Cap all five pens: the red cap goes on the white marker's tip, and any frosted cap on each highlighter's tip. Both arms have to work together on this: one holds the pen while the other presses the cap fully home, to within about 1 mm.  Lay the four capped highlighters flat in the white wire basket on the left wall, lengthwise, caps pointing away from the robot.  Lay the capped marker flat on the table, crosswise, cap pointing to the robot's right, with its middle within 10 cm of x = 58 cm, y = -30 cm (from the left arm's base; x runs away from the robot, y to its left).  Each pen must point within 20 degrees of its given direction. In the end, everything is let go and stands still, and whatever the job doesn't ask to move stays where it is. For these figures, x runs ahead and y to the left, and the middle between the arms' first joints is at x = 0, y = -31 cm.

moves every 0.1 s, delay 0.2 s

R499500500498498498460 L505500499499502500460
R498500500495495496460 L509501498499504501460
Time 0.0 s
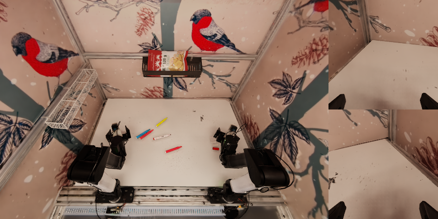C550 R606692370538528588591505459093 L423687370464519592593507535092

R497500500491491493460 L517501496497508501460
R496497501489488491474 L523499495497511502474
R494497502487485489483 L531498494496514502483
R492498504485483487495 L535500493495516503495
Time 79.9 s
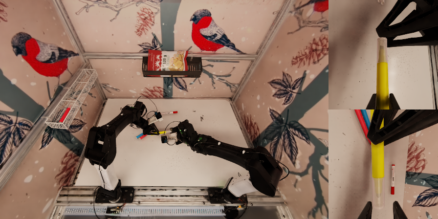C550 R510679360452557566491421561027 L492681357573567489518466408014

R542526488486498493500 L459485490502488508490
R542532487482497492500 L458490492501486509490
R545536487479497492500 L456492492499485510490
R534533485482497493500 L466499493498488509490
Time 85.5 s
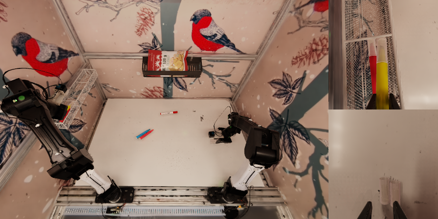C550 R587711356467594502492494599027 L378626355479582553595531490014

L488516513509496484490
L488516514510496482490
L487517512508496484490
L488511510506497490490
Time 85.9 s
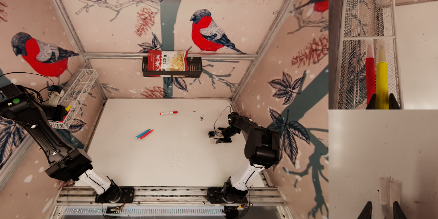C550 R587711356467594503492494599027 L378628355489580558598517496014

L489510510503499495490
L488511508501499497490
L487511506
L486512505
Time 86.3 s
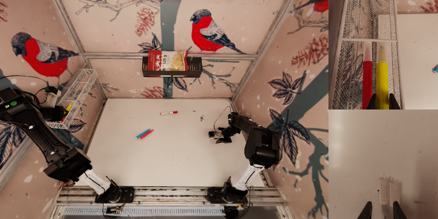C550 R587711356467594503492494599027 L378629357498577564600504498014

L487512504
L491509503
L496503501
hold
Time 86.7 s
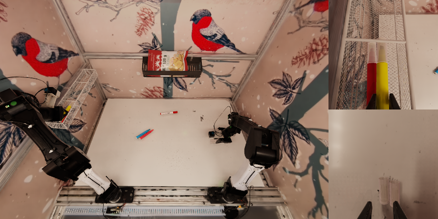C550 R587711356467594503492494599027 L375632358498577564600502499014

hold
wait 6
L501499499500500501514
L501498498500500501509
L501498498500500501507
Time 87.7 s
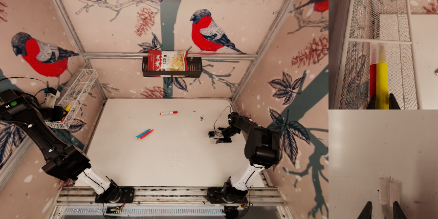C550 R587711356467594503492494599027 L374632359498577564600503500014

L502497498
L506488494502500503500
L511479491504500506500
L517469486506500508500
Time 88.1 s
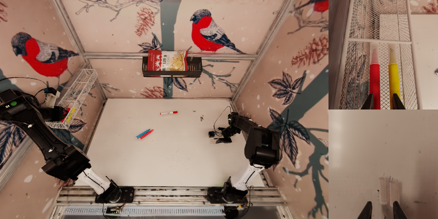C550 R587711356467594503492494599027 L374632359498577564600502500023

L521463483507500510500
L523462484508500511500
L525465485508500511500
L531476496506505507500
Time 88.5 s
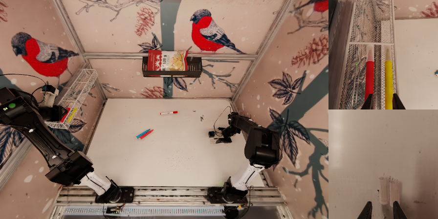C550 R587711356467594503492494599027 L379623355492572569599510500023

L536485508504510505500
L531493515501512502500
L532500520500513501500
L534502520500514500500
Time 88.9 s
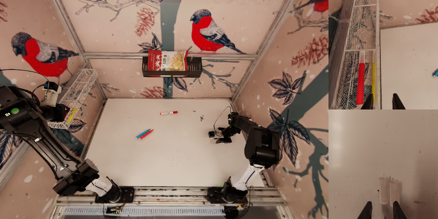C550 R587711356467594503492494599027 L389614352491567574598518496023

L540504523500517500500
L529503517500512501500
L527509516500511501504
L528515516501511501500
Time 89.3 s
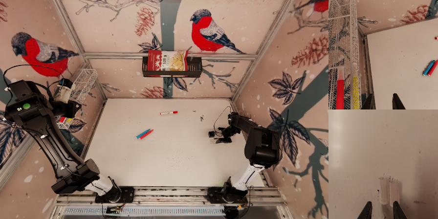C550 R587711356467594503492494599027 L401615358502568574597517481023

L529517516501511501500
L526520515503510502500
L522522514504509502500
L517520512504507502500
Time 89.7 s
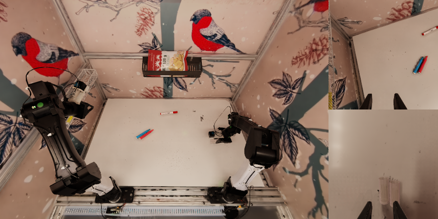C550 R587711356467594503492494599027 L411622361513570570594514469026

L517519514504507502500
L519521516505507502500
L522526515504508502500
L523528515504508501500
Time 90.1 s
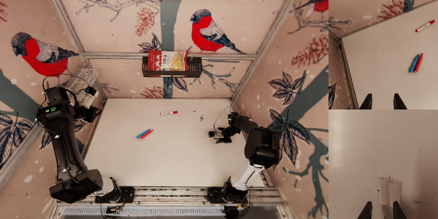C550 R587711356467594503492494599027 L417632363519571568592513462026

L522527516504508502500
L522528517504509501500
L516518515505507502500
L516518514505506502500
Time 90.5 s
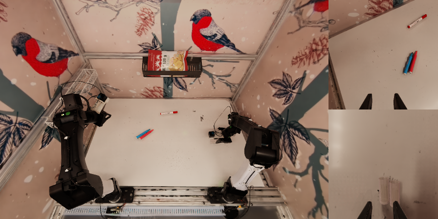C550 R587711356467594503492494599027 L425644365526571565588510454026

L520520514505507501500
L525527514504509500500
L518520513504507501500
L518520514504506500500
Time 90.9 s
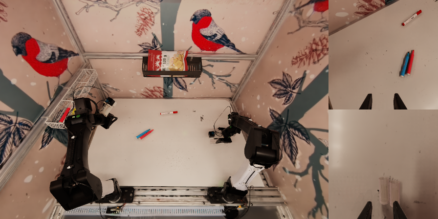C550 R587711356467594503492494599027 L431654367531572563584510447026

L520523515504507500500
L525532515503509499500
L520525513503507499500
R500501500499498500500 L520526515503507499500
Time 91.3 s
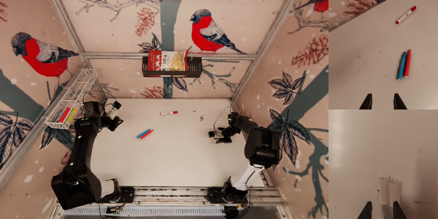C550 R587711356467594503492494599027 L437662368535571561581510442026

R500502500499497500500 L523526516503508499500
R499502500499495500500 L527533516502510498500
R500499501500496499500 L522527513501508498500
R500497502500497499500 L522527513502508498500
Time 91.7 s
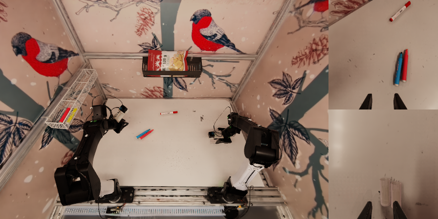C550 R587713355467594501491495599027 L443672371539571558577509437026

R501496503 L525527514503509498500
R501497503 L530534514502510497500
R501497502 L524528511501508497500
R501498501 L523527511502508497500
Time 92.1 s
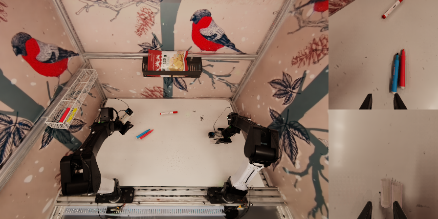C550 R587713355467594500489496599027 L449682373544572554572508431026

L524527512503509497500
L528533511502510497500
L524529508501509498500
L517525506503507498500
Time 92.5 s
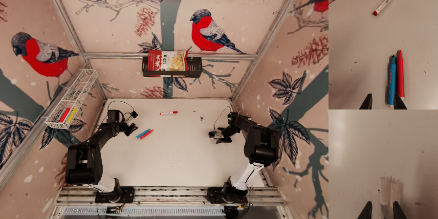C550 R588712356468595500488496599027 L454690375548571551568507427026

L512520506504505498500
L510521504503504498500
L510520503502504499500
L510516503503504499500
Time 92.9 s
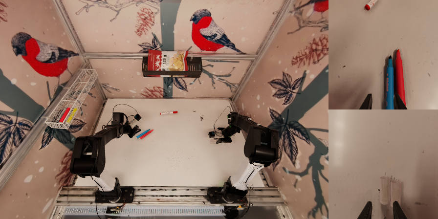C550 R588712356468595500488496599027 L458700376551571548565505424026

L510514502502504499500
L510513501502504499500
L509513501501504499500
L509513500501504499500
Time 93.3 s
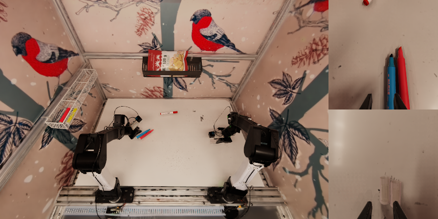C550 R588712356468595500488496599027 L458705377551571549565506424026

L509513499501503499500
L509511498501503499500
L509508498500503499500
L508506500500503499500
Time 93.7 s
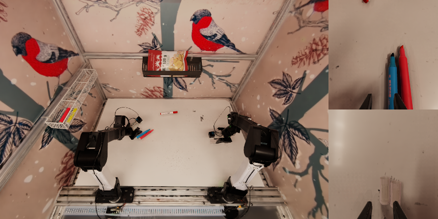C550 R588712356468595500488496599027 L459707377551571549565506424026

L508505500500503499500
L508505499500503499500
L508505499500503499500
L507504499500503499500
